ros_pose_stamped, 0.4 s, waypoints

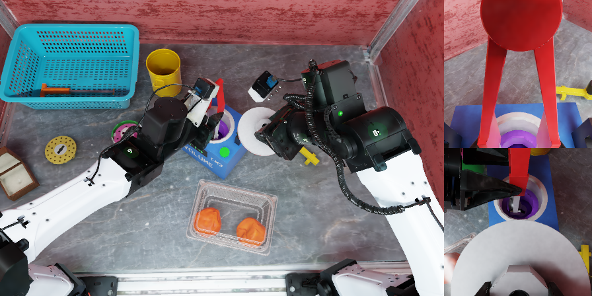R 296 -125 288, 40 45 -80, 75 -66 0, 36. L 375 -17 217, 70 -59 -42, -64 -77 1, 40. Camera 13 2 851, 39 -6 -92, -2 -100 6
right_pose: {position: {x: 0.2961, y: -0.1246, z: 0.2879}, orientation: {x: -0.865, y: -0.389, z: -0.288, w: 0.130}}
right_gripper: {position: 0.0360}
left_pose: {position: {x: 0.3755, y: -0.0173, z: 0.2170}, orientation: {x: 0.792, y: -0.285, z: 0.506, w: 0.187}}
left_gripper: {position: 0.0395}

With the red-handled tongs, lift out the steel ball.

right_pose: {position: {x: 0.2960, y: -0.1246, z: 0.2881}, orientation: {x: -0.865, y: -0.389, z: -0.289, w: 0.130}}
right_gripper: {position: 0.0260}
left_pose: {position: {x: 0.3764, y: -0.0194, z: 0.2546}, orientation: {x: 0.770, y: -0.278, z: 0.539, w: 0.199}}
left_gripper: {position: 0.0352}
